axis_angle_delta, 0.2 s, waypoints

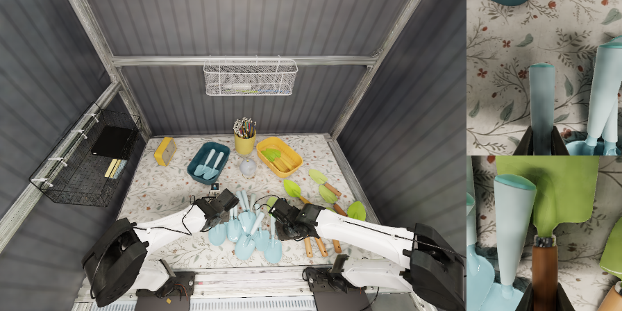R 159 -145 44, 17 3 -99, 11 -99 -1, 23. L 245 128 51, 44 1 -90, 3 -100 0, 19. Camera -49 60 799, 63 -1 -78, -2 -100 -1

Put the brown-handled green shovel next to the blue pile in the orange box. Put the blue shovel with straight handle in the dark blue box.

right position: 0.2 -1.3 5.5; rotation: -0.33 -0.03 0.94 2.8; gripper: 0.0
left position: 1.2 0.2 5.1; rotation: 0.98 0.21 0.02 0.9; gripper: 0.0
